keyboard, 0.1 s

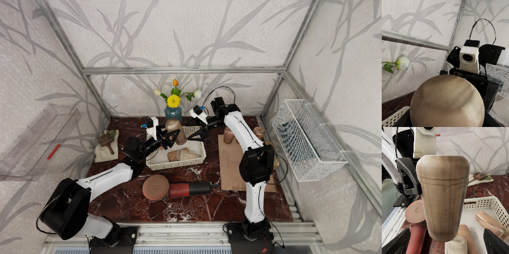R -16 581 466, -95 27 -18, -14 16 98, 93. L -84 548 455, 77 -20 61, 55 -28 -78, 68. Camera 878, -1 76 65, 100 1 0

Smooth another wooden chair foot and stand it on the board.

R> a6 f2 s4 k1 L> x41
